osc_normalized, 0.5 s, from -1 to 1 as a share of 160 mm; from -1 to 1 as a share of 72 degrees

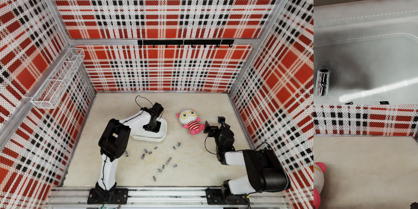R 379 -305 116, 97 -6 -22, -5 -100 4, 87. L 375 77 35, 19 -6 -98, -26 -97 1, 23. Camera -114 51 886, 64 0 -77, 0 -100 0

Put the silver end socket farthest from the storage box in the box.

[0.000, 0.000, 0.000, 0.000, 0.000, 0.000, -1.00, -0.004, -0.001, 0.000, -0.003, 0.001, 0.000, 1.00]
